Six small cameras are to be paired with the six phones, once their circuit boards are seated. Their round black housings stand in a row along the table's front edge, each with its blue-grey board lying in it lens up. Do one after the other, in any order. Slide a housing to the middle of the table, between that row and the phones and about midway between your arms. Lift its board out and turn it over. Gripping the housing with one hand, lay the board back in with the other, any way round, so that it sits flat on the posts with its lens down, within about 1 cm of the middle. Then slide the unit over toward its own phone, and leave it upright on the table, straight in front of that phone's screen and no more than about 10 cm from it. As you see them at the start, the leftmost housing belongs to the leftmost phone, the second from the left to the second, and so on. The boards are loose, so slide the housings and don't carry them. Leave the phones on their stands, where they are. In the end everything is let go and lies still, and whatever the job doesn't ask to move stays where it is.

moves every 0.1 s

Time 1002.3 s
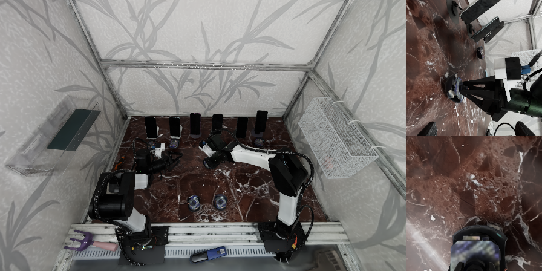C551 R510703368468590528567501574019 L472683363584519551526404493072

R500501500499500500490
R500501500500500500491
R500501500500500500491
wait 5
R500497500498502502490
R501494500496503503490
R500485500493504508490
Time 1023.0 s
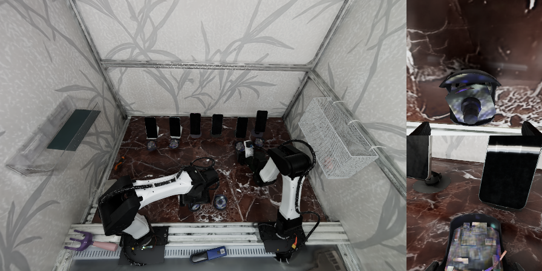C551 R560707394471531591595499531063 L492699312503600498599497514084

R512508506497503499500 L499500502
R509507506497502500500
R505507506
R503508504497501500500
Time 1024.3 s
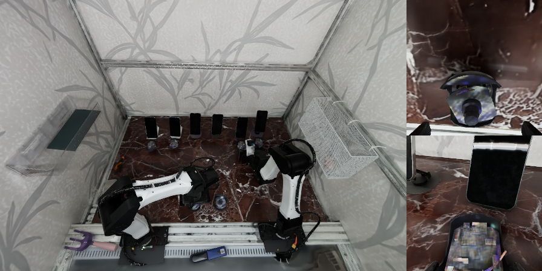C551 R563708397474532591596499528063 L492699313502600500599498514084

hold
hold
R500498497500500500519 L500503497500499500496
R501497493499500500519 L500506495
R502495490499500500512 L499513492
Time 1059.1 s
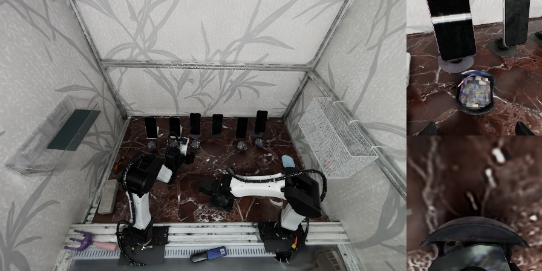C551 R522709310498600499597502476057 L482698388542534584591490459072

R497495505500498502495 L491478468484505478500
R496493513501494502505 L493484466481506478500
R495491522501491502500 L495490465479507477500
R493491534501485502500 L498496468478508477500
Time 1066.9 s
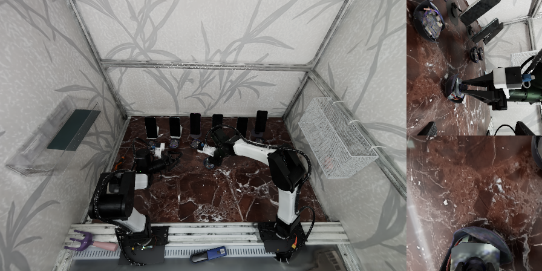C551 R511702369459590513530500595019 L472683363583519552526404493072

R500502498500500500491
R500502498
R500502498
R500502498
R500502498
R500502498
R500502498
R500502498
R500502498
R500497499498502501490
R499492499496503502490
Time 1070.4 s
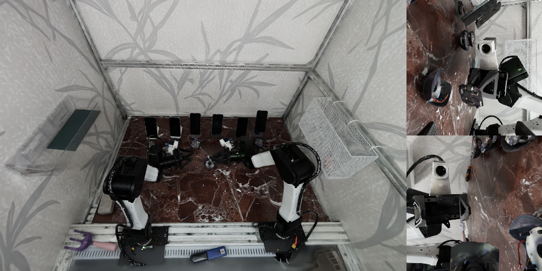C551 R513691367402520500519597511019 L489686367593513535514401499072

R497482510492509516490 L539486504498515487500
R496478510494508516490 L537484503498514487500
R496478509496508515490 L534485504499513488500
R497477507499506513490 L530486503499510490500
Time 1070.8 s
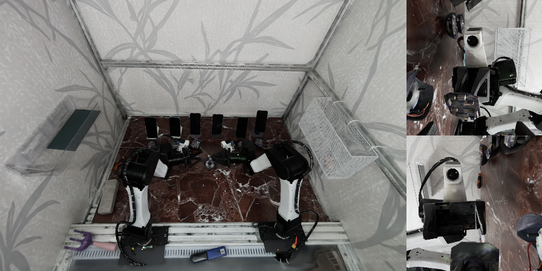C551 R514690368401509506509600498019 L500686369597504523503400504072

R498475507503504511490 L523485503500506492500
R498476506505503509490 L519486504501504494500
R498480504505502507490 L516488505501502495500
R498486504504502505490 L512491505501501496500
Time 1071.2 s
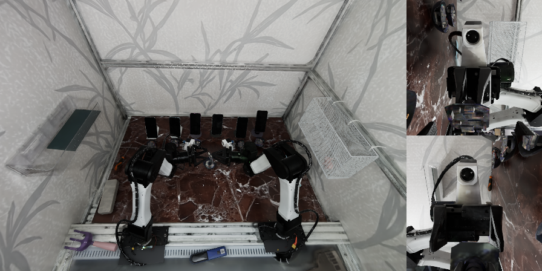C551 R514685368400502508502600499019 L506684369598500518499400505072

R498490503504501504490 L509494504
R498492503504501503490 L509496503500500498500
R498493503503501503490 L510497502
R498495503503501502490 L510497502
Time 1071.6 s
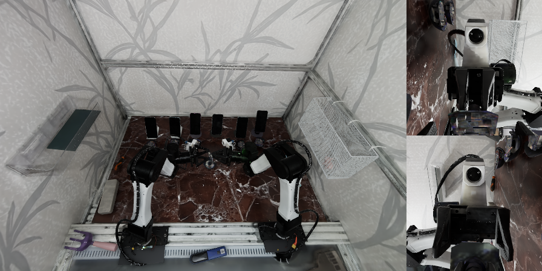C551 R514684368400500508500600499019 L509684369599499517498400506072

R498495503503501502490 L510498502500500499500
R498496503503501501490 L507497503
R498496503 L504497504
R498497503 L502497504
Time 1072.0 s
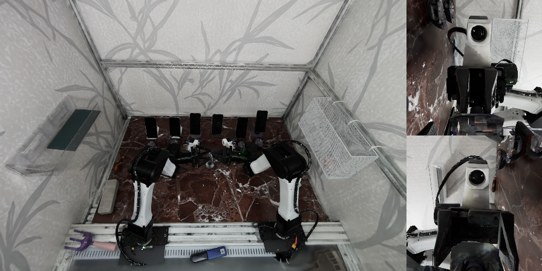C551 R514683369400499509499600501019 L510684368599499516498400506072

R498497502 L502497504
R498498501 L502497504
R499498501 L502497504
R499498502 L502497503
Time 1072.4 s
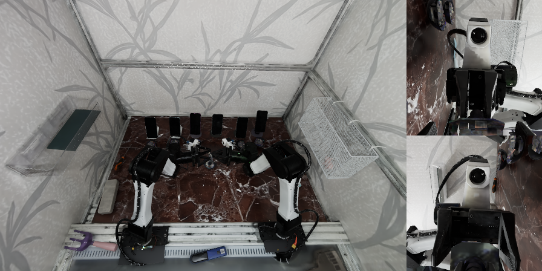C551 R513683369400499509499600501019 L511684369599499517498400506072

R500498502 L501498502
hold
hold
hold
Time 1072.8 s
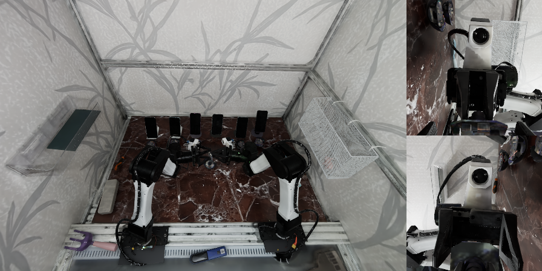C551 R513682369400499509499600502019 L511684370599498517497400507072

hold
R500501500499500500505 L500499500501500500495
L500500500500500500495
L500500500500500500490
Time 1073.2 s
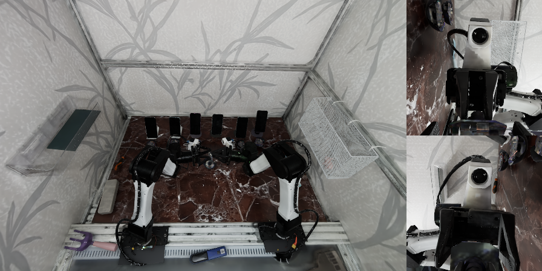C551 R513682369400499509499600503019 L511683370599498517497400506066

L500500500500500500490
L500500500500500500490
L500500500500500500490
L500500499500500500490
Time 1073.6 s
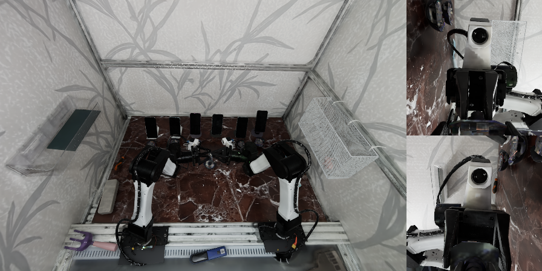C551 R513682369400499509499600502019 L511683370599498517497400506051

L500500500500500500490
L500500500500500500490
L500500500500500500490
L500500500500500500490
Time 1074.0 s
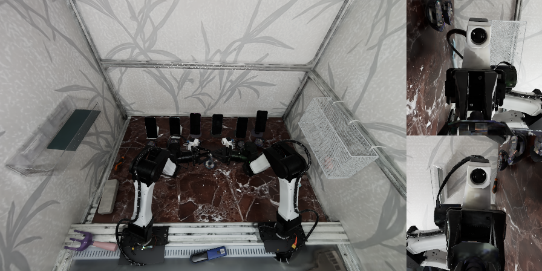C551 R513683369400499509499600502019 L511683370599498517497400506043

L500500500500500500495
L500500500500500500495
L500500499500500500495
L500500500500500500505
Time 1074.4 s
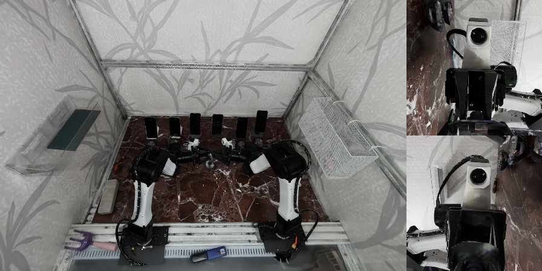C551 R513683369400499509499600502019 L511683370599498517497400506043

R503500500500499500514 L498501497
R505499500500499500509 L496501495
R507499501501499500505 L495501495
R509499501 L493502495
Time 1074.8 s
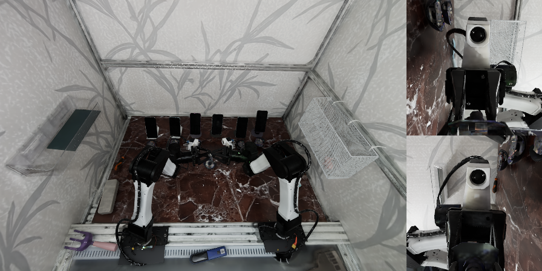C551 R513683369400499509499600501029 L511683369599498517497400506043

R514496502504499499500 L490500494499500502500
R517493502507500498500 L488497492500500504500
R516495500512502494540 L489494498498498510500
R513497498517505490540 L492489505497496514500
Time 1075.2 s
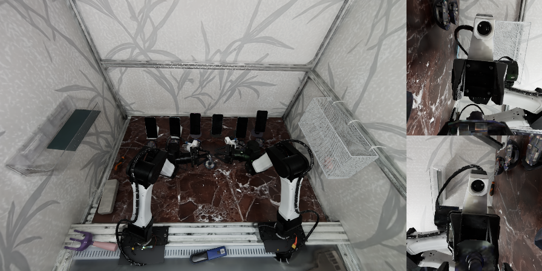C551 R517683371401500511500600504046 L509684368598501518500400508043

R508498490522504487540 L497493505493495518500
R504504485524504485528 L500503504489495521500
R504510485524505483519 L499515501484495524500
R504514484523505482505 L498520497482495526500
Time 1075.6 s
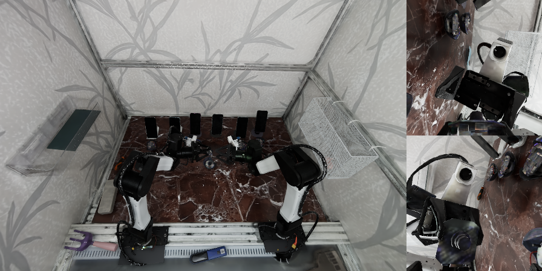C551 R519683368402510517515595527094 L510680372595521523518403514043

R506513485524505482500 L495519495481494527500
R507512487525505482500 L493517494482494527500
R508511488525506481500 L492520493481494526500
R508511488525506481500 L491525492480495526500
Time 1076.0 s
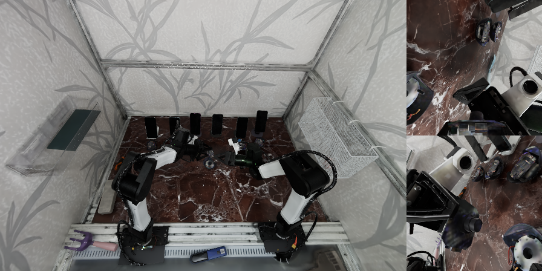C551 R520686365406521526532583546094 L510684373586546523539413530043

R508510488525506481500 L490523491479495526500
R509510490525506482500 L490523491479494527500
R507510493526506482500 L489523489478493528500
R504509497527506483500 L488523487477493528500
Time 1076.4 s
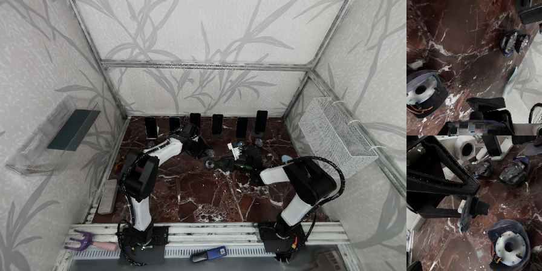C551 R520690362412530536547564561094 L511686375571567520555429543043

R501513499527506483500 L486522487477493528500
R500516502527506482500 L485522486477492528500
R499517504527507483500 L485525483477492528500
R499519505527508482500 L486527480477492528500
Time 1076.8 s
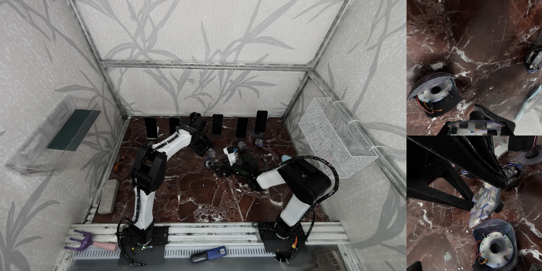C551 R519694361418534545557543570094 L511689376555582514565447554043

R500517504527508483500 L487529478477492528500
R500512505528507484500 L487529478477492529500
R497506512527507487500 L486527478478492528500
R494501516525507490500 L485523478479492527500
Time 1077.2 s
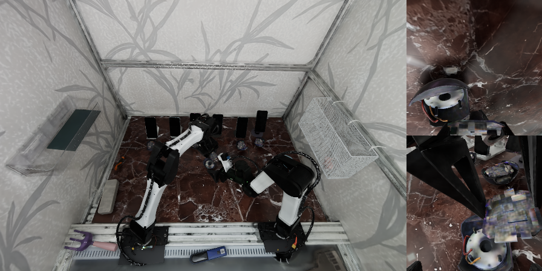C551 R516703362427536557565514574094 L514697376533594502572474565043

R495494515520505494500 L482516477483493521500
R495492514515504497495 L480510477486495517500
R497493511511503499495 L479505478488496513500
R497500507507502499492 L483503483490496511500
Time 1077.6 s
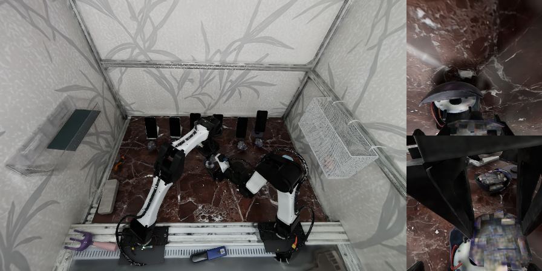C551 R515705365431533564569502573089 L513700374522597496571487569043

R497504504505501499494 L486503484491497509500
R497501503504501500500 L488504484491498508500
R498499502504500500500 L488504484492498507500
R499499500503500500500 L489503485492498506500
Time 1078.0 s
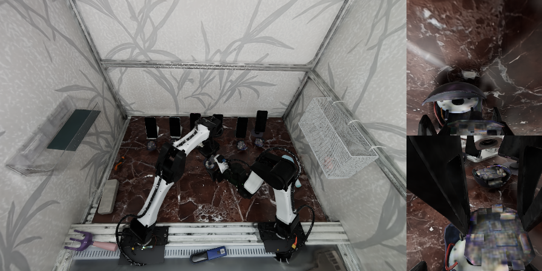C551 R514707366432533565569501572085 L513700374520598495571490570043

R499502499 L488502485493499506500
R499502499502500499500 L488502485493499506500
L490502487494499505500
R499497500 L492502490495499504500
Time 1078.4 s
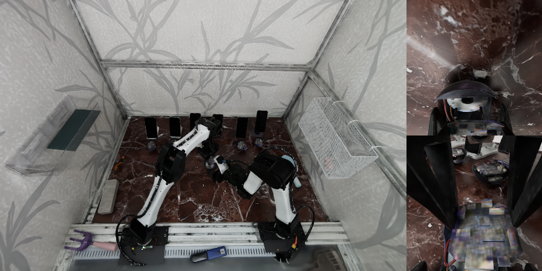C551 R514709366432533566570500572085 L511701372517598491570495571043

R499496500 L495501493496500503500
R499496500 L497501496
R499497500
R499498499
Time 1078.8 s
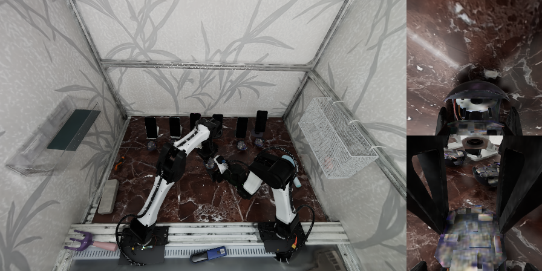C551 R514708366432532566570499572085 L510701370514598488570499571043

R500498500
hold
L501499501
L501499501
L501499501
L501499501
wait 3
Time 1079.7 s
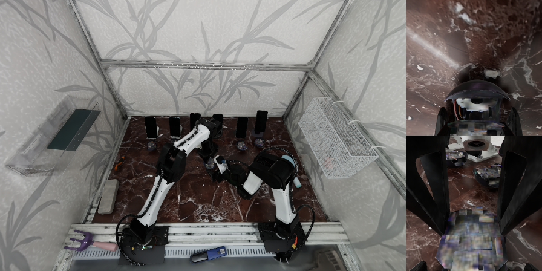C551 R514708366432532566569499572085 L510701370514598488570499571043

R500500499500500500468 L501503501
R500500499500500500468 L501506500
R500500499500500500483 L502509499
L501512498
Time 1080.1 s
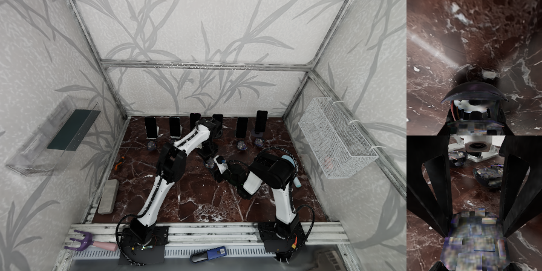C551 R514708366432532566569499572057 L510702370515598488571498571043

L500512497499499500500
L500511498
R501500500500500500506 L500511500
L500510499
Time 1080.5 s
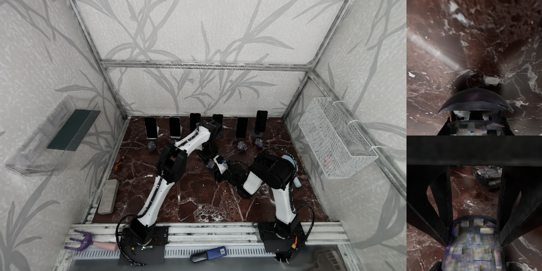C551 R514708366432532566569499572057 L510705370514598488571498571043

L500508500
L501507500500499500500
L500506500
L500506499
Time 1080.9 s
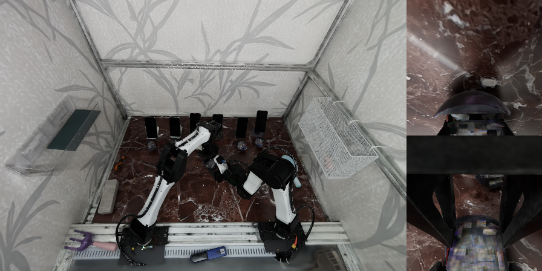C551 R514708366432532566569499572057 L511705370515598489571497571043

L499506499
L499506498
L499506498
L499506498
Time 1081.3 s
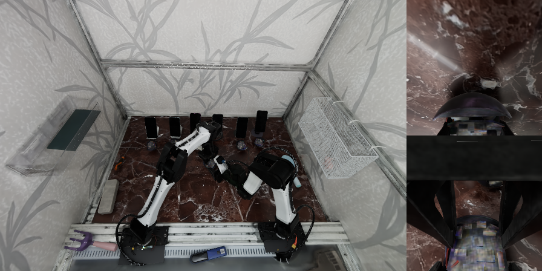C551 R514708366432532566569499572057 L511706370515598489571497571043

L499504499
L499503499
L499502499
hold
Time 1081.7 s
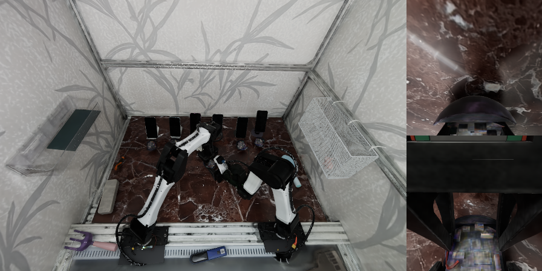C551 R514708366432532566569499572057 L510707370515598488570498571043

hold
hold
L500500501500500500514
L500500501500500500512
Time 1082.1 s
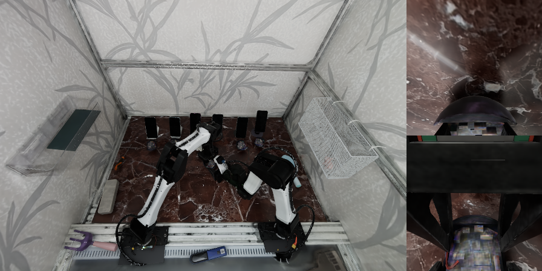C551 R514708366432532566569499572057 L510707370515598488570498571051

L500499501500500500508
L500500501
hold
hold
R499499500 L500495503501500499500
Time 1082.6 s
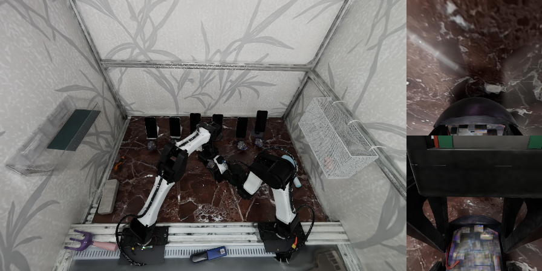C551 R514708366432532566569499572057 L510707370514598488570498571055

R499497500501500501500 L499491505
R499497500 L498486505
R500497501 L497483503
R499497501 L491474503501501499500
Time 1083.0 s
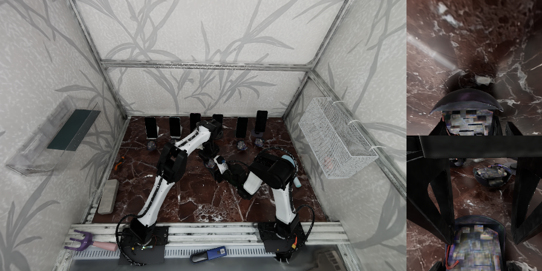C551 R514708366432532566569499572057 L511704371516598490570496571055

R499497501 L486465503502501499500
R499497501 L485465503
R499497501 L474466499504504500500
R499497501 L464467493506507502500
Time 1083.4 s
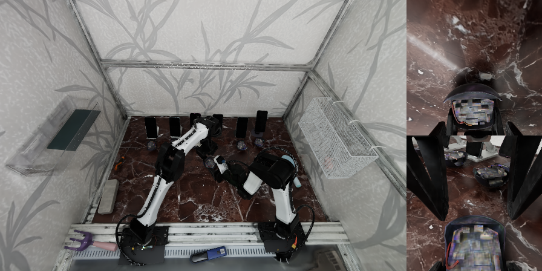C551 R514708366432532566569499572057 L507699372515598490571497570055

R499497501 L466471491505507502500
R501497502 L465473493508509502529
R503498504500501501500 L463479493510512502529
R504498505 L457484487510513504516
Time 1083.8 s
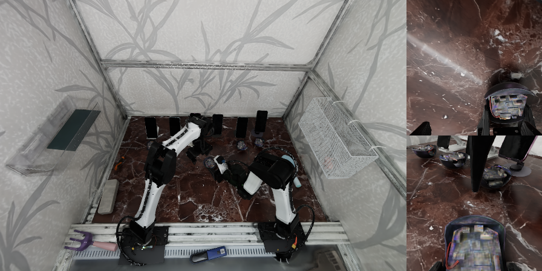C551 R514708366432532566569499572057 L496694366510599491576499564083

R506499507500503500500 L456482489514515504500
R508499508500503500500 L458481493517516504500
R507499507 L465483496517515504500
R512499511500504500500 L466485497518516505500
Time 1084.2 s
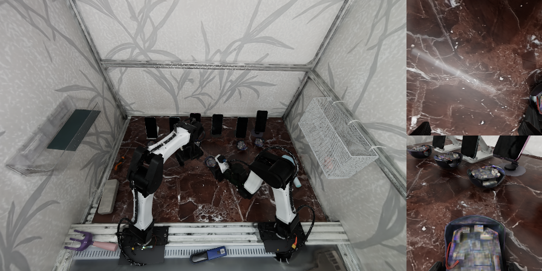C551 R516708367433532567571499571057 L484692361504600497584498555084

R516499515500506500500 L463488496519517506500
R516499514500506500500 L467489496517515505500
R523499519500508500500 L465487497518515505500
R529499523500509501500 L464486498520517505500
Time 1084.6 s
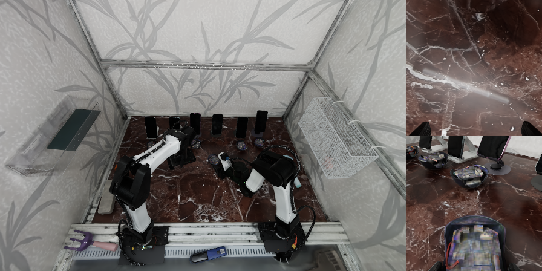C551 R522708372438532572576499566057 L472691355499599510591497540084

R527499520500508501500 L470489498517514505500
R527502523499509500500 L477492499514512505500
R525505525498509499500 L485497502511511504500
R516506532497508499500 L489500502508508503500
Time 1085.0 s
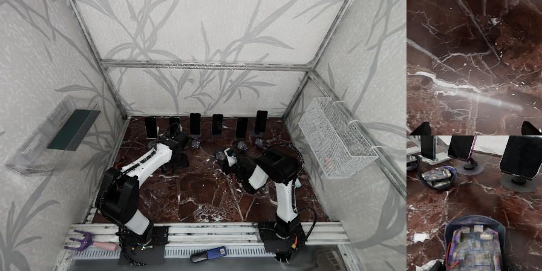C551 R529707378445531577581499559057 L466690352496598518595498530084

R508506538497507498500 L492497504507505502500
R494509538497503498500 L496492508507503500500
R489516531495501497500 L497492507507502500500
R490522525493501496500 L497492505506501500500
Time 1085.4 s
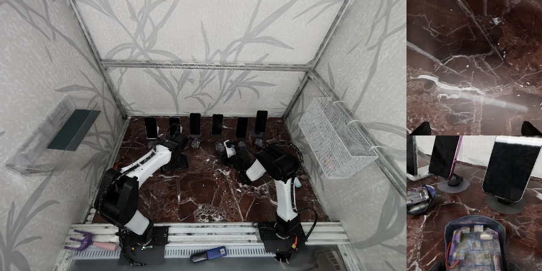C551 R529704391448527581584498554057 L465692352495598520596499526084

R495522515492501496500 L496492504506501500500
R496519513493501497500 L497494504504500500500
R496518513494501497500 L498497503
R495517514495501497500
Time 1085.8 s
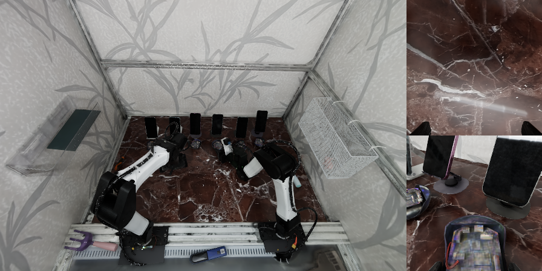C551 R526705396449530580584498554057 L464690353496597524597498526084

R496516512495500497500
R497515509495500498500
R498513509496500498500
R498511509497501499500
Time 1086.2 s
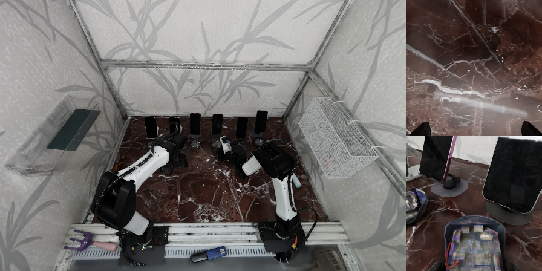C551 R525706398449531580584499554057 L464689353495597524597498526084

R498510509
R499509508498501499500
R500510506
R500512504497500498500
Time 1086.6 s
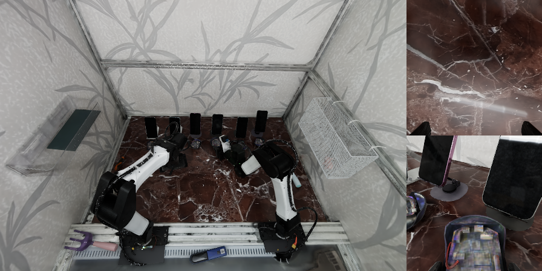C551 R524705400449530581584498554057 L464689353495597524597498526084

R501512504497501498500
R501512504497501499500
R501511503497501499500
R502508501
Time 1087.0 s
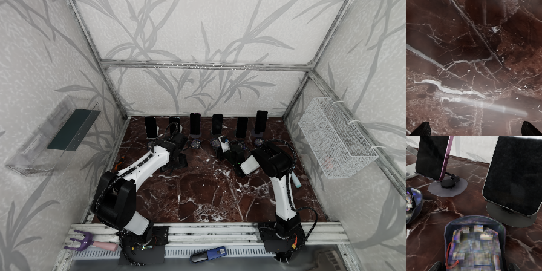C551 R524708401449532580584499554057 L464690353495597524597498526084

R501503501
hold
hold
hold
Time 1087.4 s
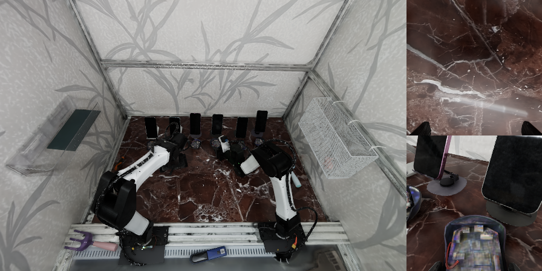C551 R524708401449532580584499554057 L464690353495597524597498526084

hold
R502497498500500500524
R504494495500500500524
R505493492500500500515
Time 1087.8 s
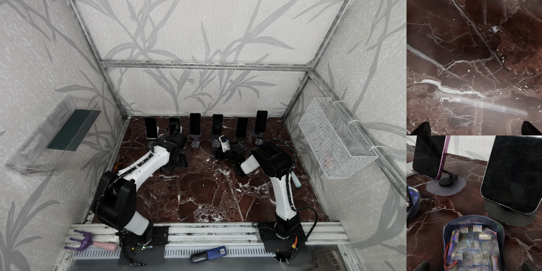C551 R524708401449532580584499554080 L464690353495597524597498526084

R506491489
R509484482
R511475478
R517466471502498502500
